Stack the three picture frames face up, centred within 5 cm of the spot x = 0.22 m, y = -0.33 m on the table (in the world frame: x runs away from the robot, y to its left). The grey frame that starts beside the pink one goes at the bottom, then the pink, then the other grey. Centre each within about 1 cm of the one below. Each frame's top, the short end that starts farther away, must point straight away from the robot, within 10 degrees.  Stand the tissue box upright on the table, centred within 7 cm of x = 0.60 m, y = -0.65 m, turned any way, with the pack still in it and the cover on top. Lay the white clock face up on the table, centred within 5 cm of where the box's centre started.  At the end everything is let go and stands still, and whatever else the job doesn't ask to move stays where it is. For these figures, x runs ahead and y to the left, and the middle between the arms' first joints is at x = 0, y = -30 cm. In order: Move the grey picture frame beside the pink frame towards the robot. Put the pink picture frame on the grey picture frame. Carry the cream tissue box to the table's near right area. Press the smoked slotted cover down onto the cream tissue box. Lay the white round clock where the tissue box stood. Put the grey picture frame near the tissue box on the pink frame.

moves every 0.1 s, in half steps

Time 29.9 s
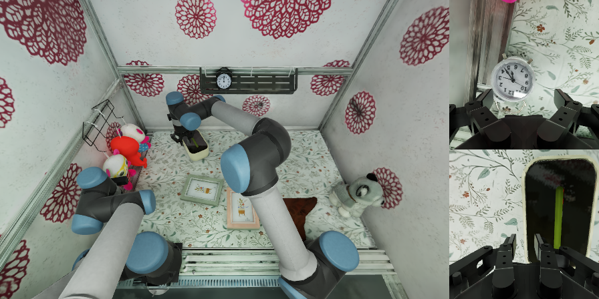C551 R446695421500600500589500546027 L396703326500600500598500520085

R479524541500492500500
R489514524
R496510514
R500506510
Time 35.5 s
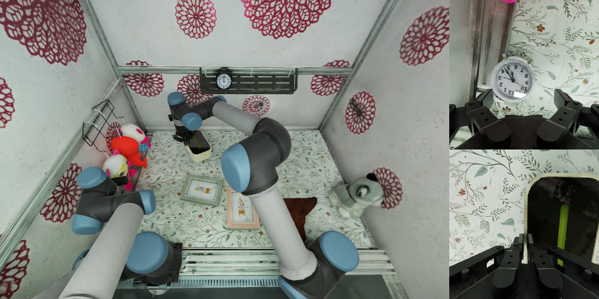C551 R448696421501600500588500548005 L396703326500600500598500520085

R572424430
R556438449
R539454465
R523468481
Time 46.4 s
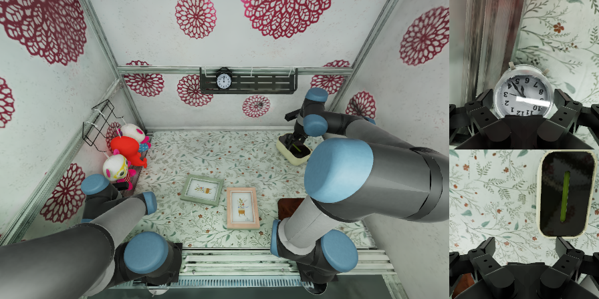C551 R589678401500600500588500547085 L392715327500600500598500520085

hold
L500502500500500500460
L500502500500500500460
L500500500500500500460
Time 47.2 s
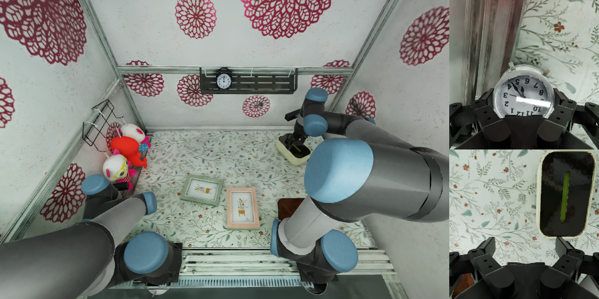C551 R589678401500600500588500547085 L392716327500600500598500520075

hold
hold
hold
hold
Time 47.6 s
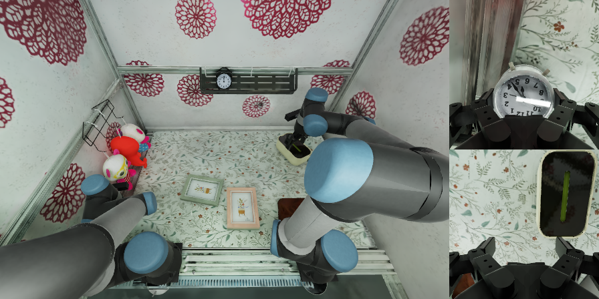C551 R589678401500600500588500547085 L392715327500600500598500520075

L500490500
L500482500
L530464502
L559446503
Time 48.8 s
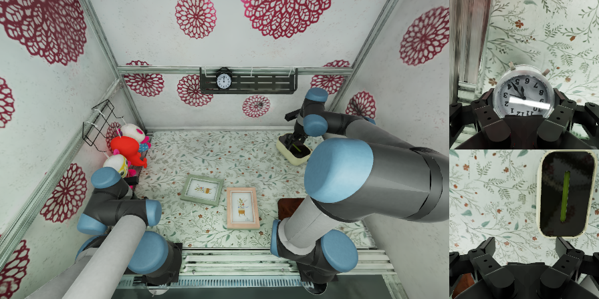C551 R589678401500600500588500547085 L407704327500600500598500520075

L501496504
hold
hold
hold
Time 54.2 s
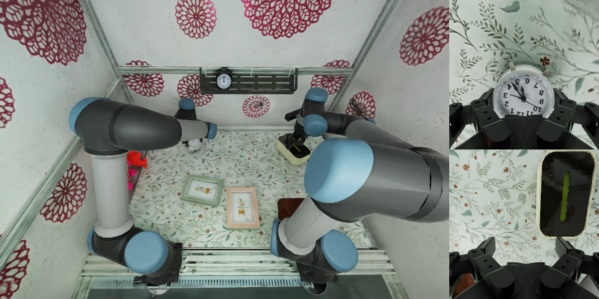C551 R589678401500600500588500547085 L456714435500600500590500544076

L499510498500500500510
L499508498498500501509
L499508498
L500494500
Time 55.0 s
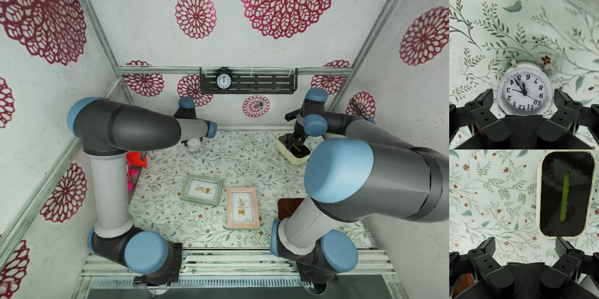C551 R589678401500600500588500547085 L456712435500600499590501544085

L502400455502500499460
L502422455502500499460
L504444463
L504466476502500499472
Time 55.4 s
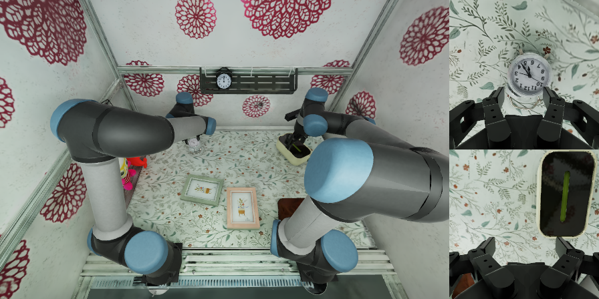C551 R589678401500600500588500547085 L456702430500600499589500545050

L504478489502500499487
L503486495
L503488497
L503490497
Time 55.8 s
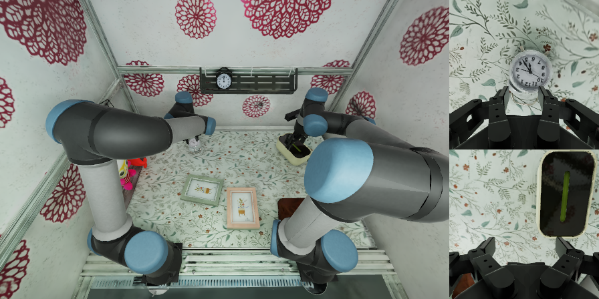C551 R589678401500600500588500547085 L456701429501600500589500545042

L503494500
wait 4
L503500497
L511498485500496500500
L523496468500490500500
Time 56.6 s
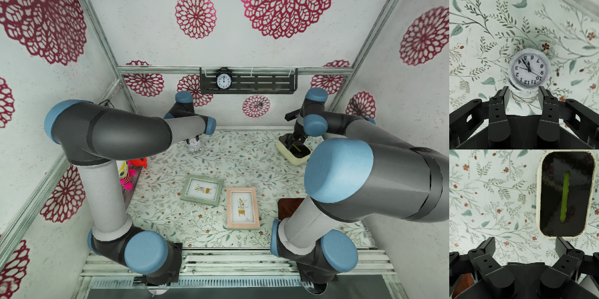C551 R589678401500600500588500547085 L457700428501600500589499545042

L537492444500482500500
L551490420500474500500
L562488395501468502500
L568488375501462502500
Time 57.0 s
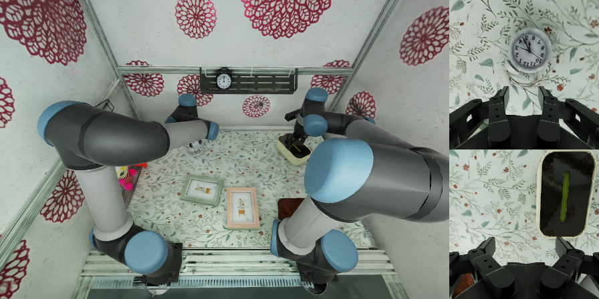C551 R589678401500600500588500547085 L461699422501600500586500552042

L570490355501456502500
L569492338500450500500
L563498324500446500500
L552504315500444500500
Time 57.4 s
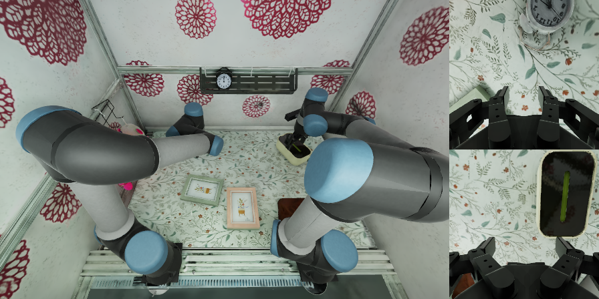C551 R589678401500600500588500547085 L471697401500600500572500569042

L541510311500442500500
L527518309500442500500
L516524314500442500500
L503530321500444500500
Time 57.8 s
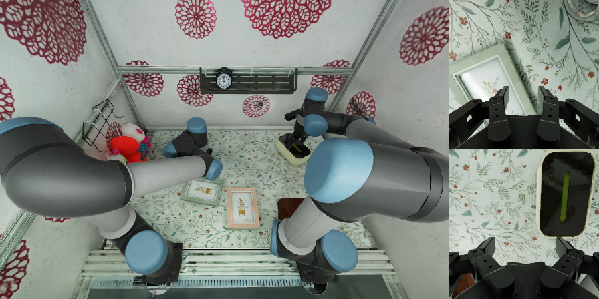C551 R589678401500600500588500547085 L475699378500600500554500584042

L493536330500446500500
L484540345500450500500
L478540360500452500500
L475540378500458500500
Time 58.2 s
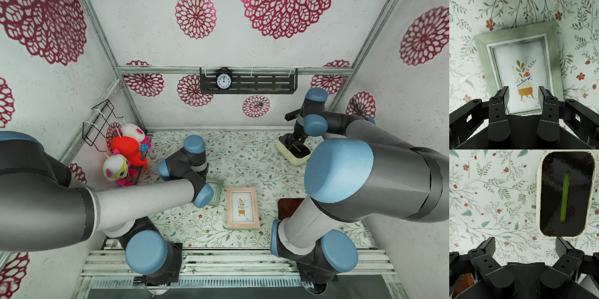C551 R589678401500600500588500547085 L474703359500600500534500594042

L474538399500464500500
L477532421500470500500
L482524443500478500500
L486516465500486500500
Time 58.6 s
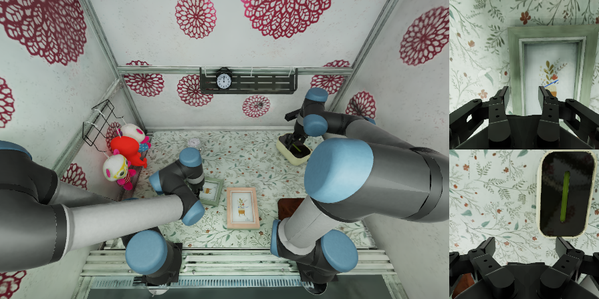C551 R589678401500600500588500547085 L471707349500600500522500597042

L492510481500492500500
L495506491
L499504496
hold
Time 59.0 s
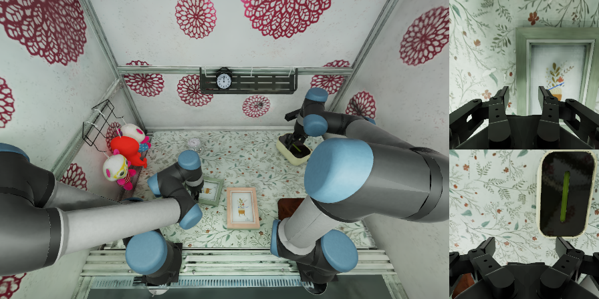C551 R589678401500600500588500547085 L471708347500600500519500598042

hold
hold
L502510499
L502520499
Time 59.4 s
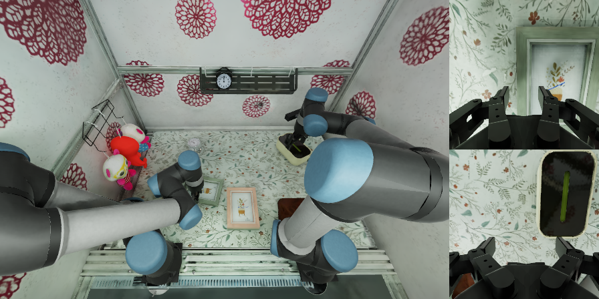C551 R589678401500600500588500547085 L471708347500600500519500598042

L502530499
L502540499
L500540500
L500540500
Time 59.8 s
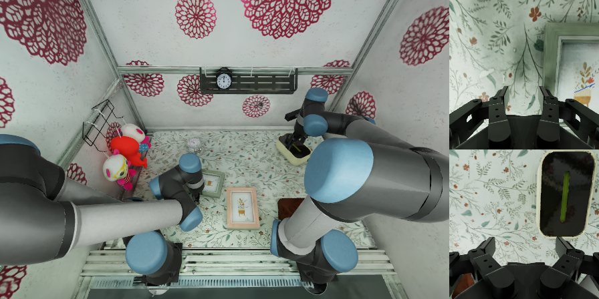C551 R589678401500600500588500547085 L471712347500600500519500598042

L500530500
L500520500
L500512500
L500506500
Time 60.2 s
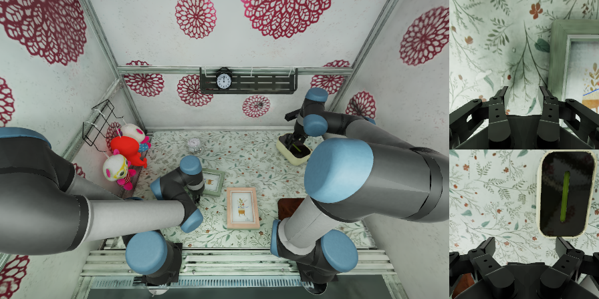C551 R589678401500600500588500547085 L471715347500600500519500598042

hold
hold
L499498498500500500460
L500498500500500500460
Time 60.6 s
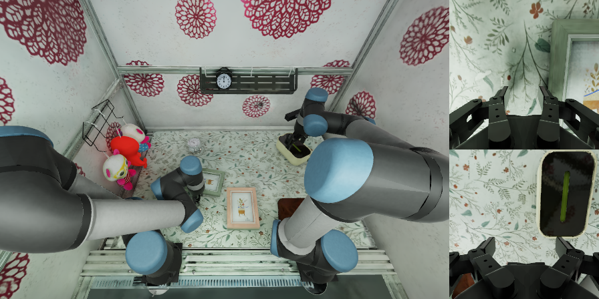C551 R589678401500600500588500547085 L471715347500600500519500598042

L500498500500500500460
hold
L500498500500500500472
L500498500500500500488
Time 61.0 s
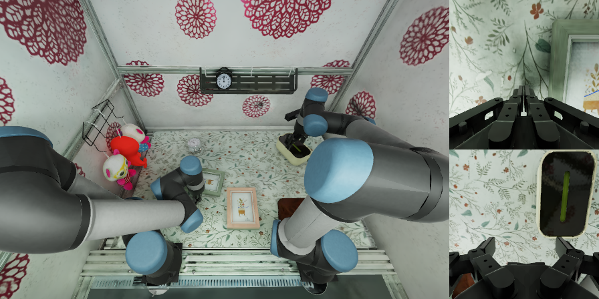C551 R589678401500600500588500547085 L471715347500600500519500598003

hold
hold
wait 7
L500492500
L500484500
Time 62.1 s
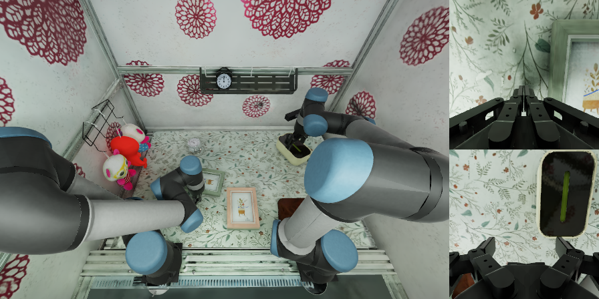C551 R589678401500600500588500547085 L471715347500600500519500598002

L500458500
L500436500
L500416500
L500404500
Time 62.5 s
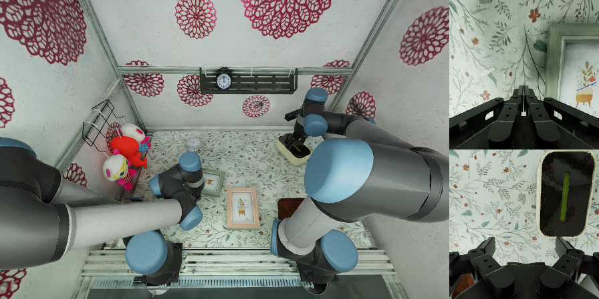C551 R589678401500600500588500547085 L471708347500600500519500598002

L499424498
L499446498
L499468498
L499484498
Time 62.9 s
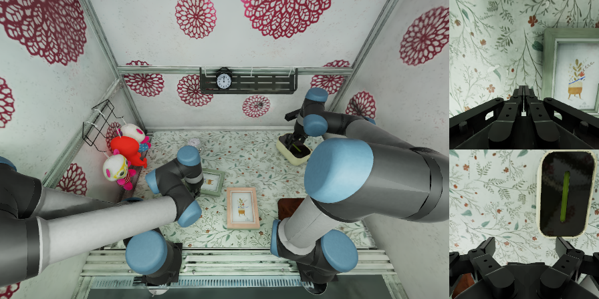C551 R589678401500600500588500547085 L471701347500600500519500598002

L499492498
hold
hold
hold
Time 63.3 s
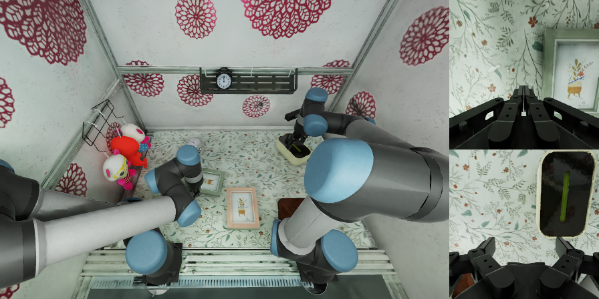C551 R589678401500600500588500547085 L471700347500600500519500598002

hold
hold
L502508512500500500540
L504514520500500500540
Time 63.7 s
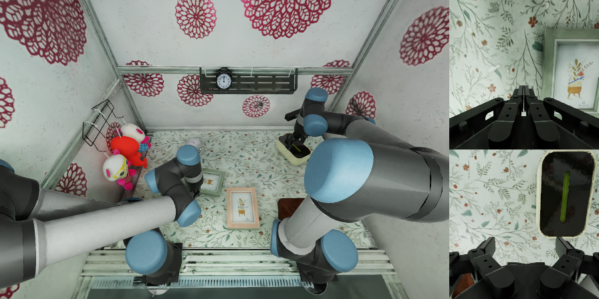C551 R589678401500600500588500547085 L471700347500600500519500598002

L504518527500500500540
L504520530500500500540
L504520530500500500527
L504518530502500499512
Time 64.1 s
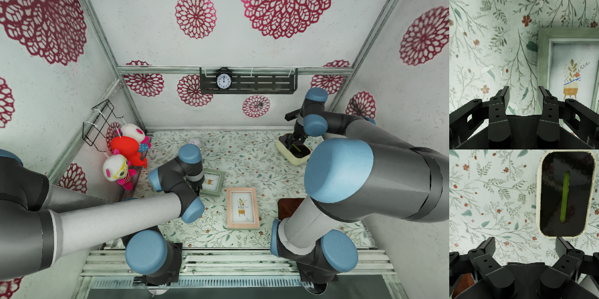C551 R589678401500600500588500547085 L472702350500600500519500598041

L503518529
L502516527
L502514524
L502514522
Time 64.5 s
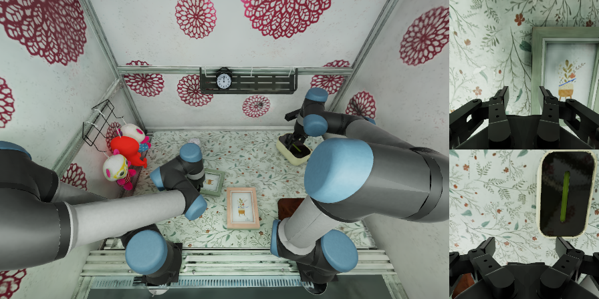C551 R589678401500600500588500547085 L472704353500600500519500598043

L502510519
L501510517
L501510517
L500508516
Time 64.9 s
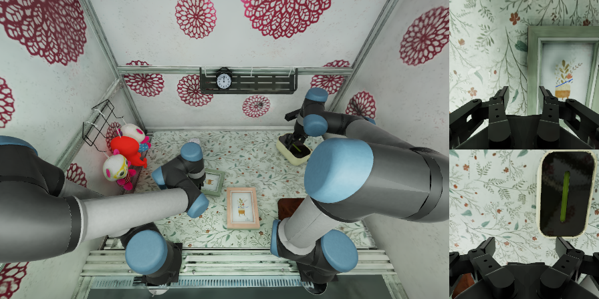C551 R589678401500600500588500547085 L472705355500600500519500598043

L500508516
L500508513
L500508513
L499506511
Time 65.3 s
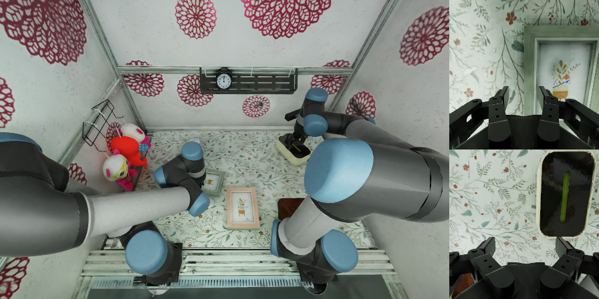C551 R589678401500600500588500547085 L473706356500600500519500598043

L499506511
L500506510
L500506510
L500506510
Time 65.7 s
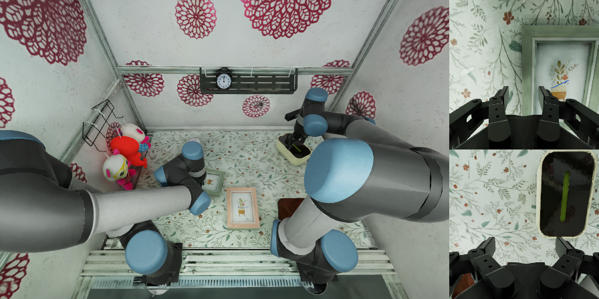C551 R589678401500600500588500547085 L473707357500600500519500598043

L499506508
L499506508
L499506508
L499506508
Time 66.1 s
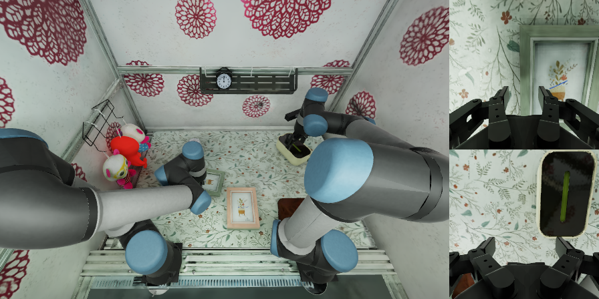C551 R589678401500600500588500547085 L473707358500600500519500598043

L500506510
L499504508
L499504508
L499502506
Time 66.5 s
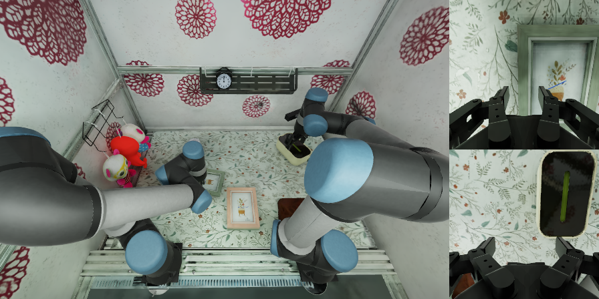C551 R589678401500600500588500547085 L473708359500600500519500598043

L498502504
L498502504
hold
hold
hold
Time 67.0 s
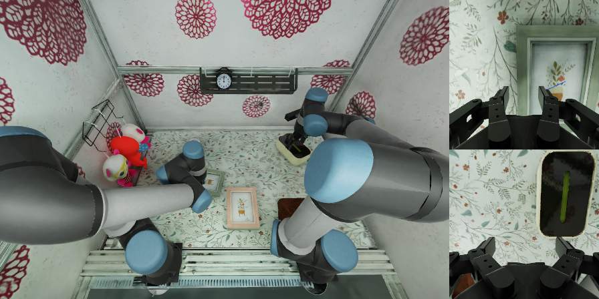C551 R589678401500600500588500547085 L473708359500600500519500598043

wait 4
L500508500
L500516500
L499528498
L499538498
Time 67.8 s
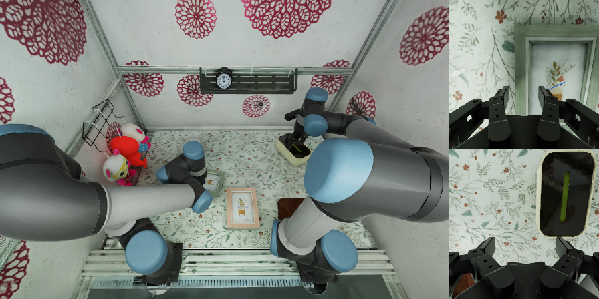C551 R589678401500600500588500547085 L473709360501600501519499598043

L497540497
L497540497
L497530497
L497522497
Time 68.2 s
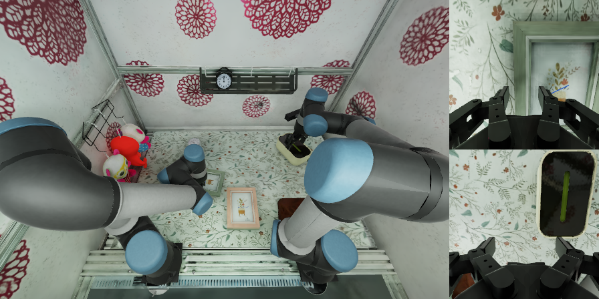C551 R589678401500600500588500547085 L473714360501600501519499598043

L497514497
L496508495
L496506495
L496504495
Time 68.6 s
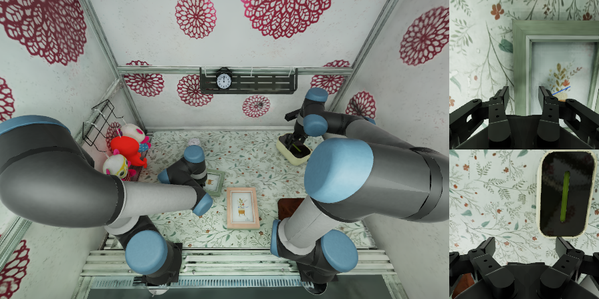C551 R589678401500600500588500547085 L473715360501600501519499598043

L497502497498500501460
L497502497498500501460
L499500498498500501460
hold
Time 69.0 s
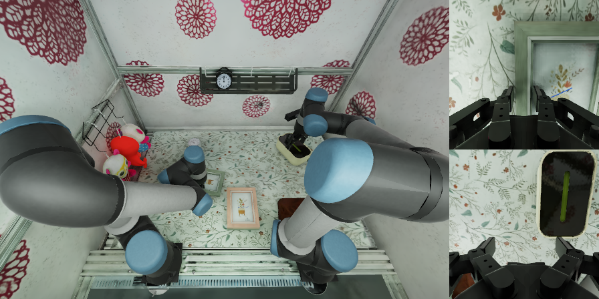C551 R589678401500600500588500547085 L473715359500600500519500598026

L500500500500500500472
L500496500500500500476
L501496502500500500476
L501496502500500500476
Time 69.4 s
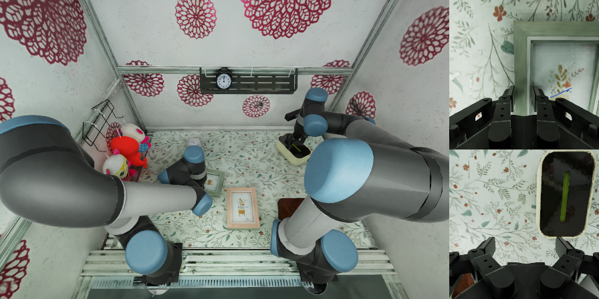C551 R589678401500600500588500547085 L472715359500600500519500598024

L501496502
L501496502
L503496500
L503496500
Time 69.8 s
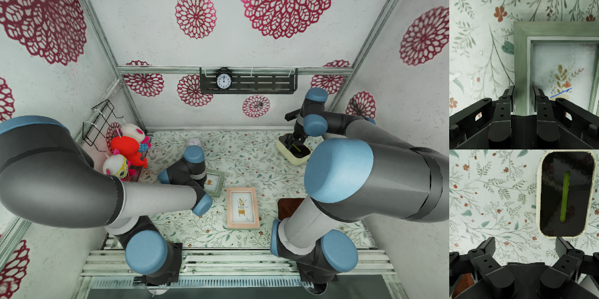C551 R589678401500600500588500547085 L472715359500600500519500598024

L504488502
L503482503
L503456503
L501434502
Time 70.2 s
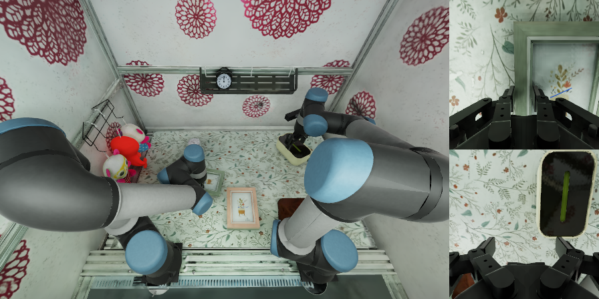C551 R589678401500600500588500547085 L473713359500600500519500598024

L501416502
L501404502
L500424500
L500446500
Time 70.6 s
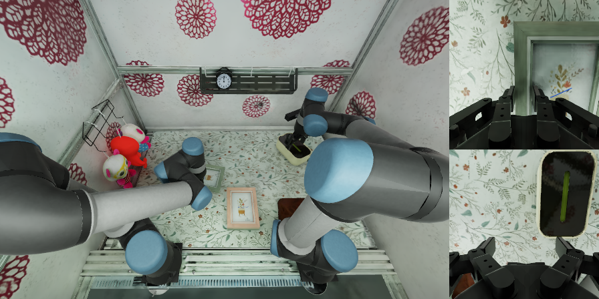C551 R589678401500600500588500547085 L473703359500600500519500598024

L500468500
L500484500
L501492502
L501496502
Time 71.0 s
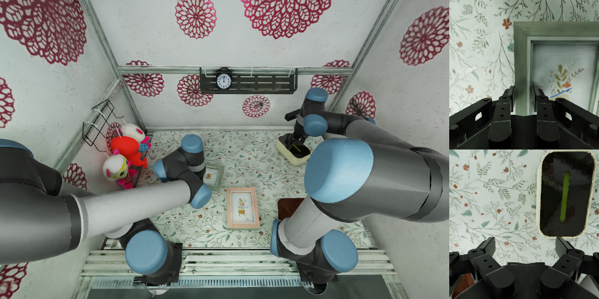C551 R589678401500600500588500547085 L472700359500600500519500598024

hold
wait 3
L504502499500504500490
L516502494500514500490
L533502486500532500490
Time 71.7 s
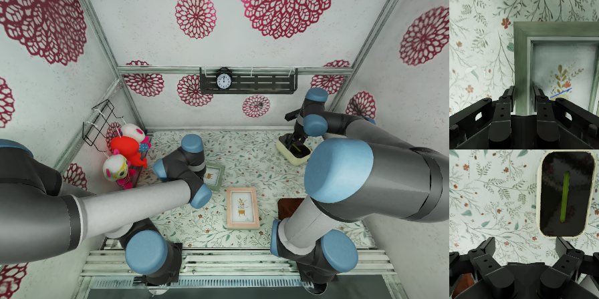C551 R589678401500600500588500547085 L473700359500600500520500598024

L552500478500552500490
L571500467500574500490
L589500458500592500490
L601500446500608500490
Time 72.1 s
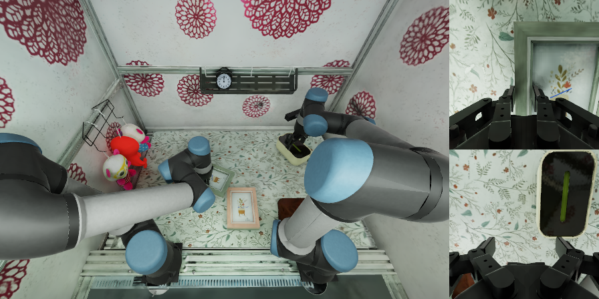C551 R589678401500600500588500547085 L481699356500600500547500588024

L609500437500618500490
L611500430500624500490
L608500424500626500490
L603500421500622500490
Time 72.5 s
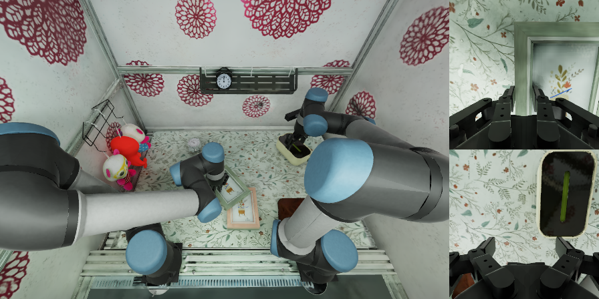C551 R589678401500600500588500547085 L492699349500600500580500560024

L594502423500614500490
L583502427500602500490
L567502437500584500490
L549502452500562500490
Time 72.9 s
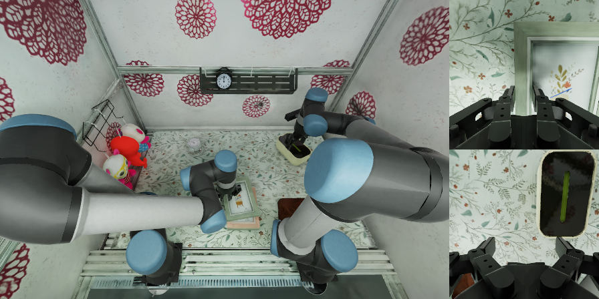C551 R589678401500600500588500547085 L504699339500600500599500514024

L530500467500540500490
L518500480500524500490
L510500490500512500490
L505502493500506500490
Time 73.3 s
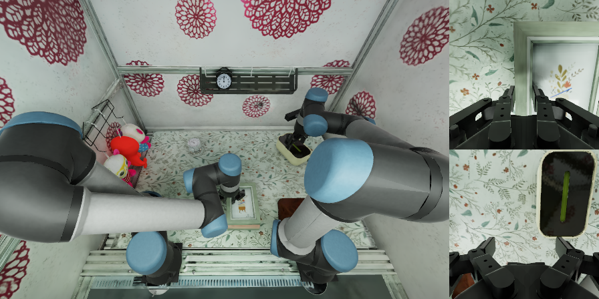C551 R589678401500600500588500547085 L507699336500600500600500501024

L503502497
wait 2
L502512499
L500522500
L499528498
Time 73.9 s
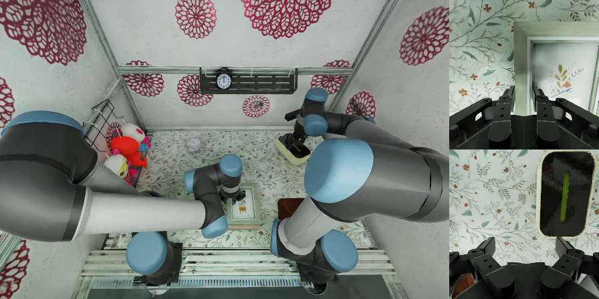C551 R589678401500600500588500547085 L508700336501600500600499500024

L497532500
L497528500
L497524500
L496516498498500501519
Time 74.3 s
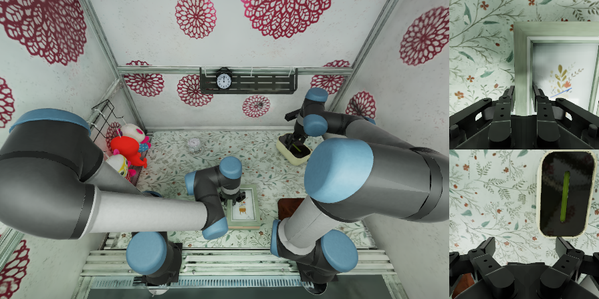C551 R589678401500600500588500547085 L508703336501600500600499500024

L496510498498500501519
L496506498498500501519
L494504499500500500519
L496504501500500500513
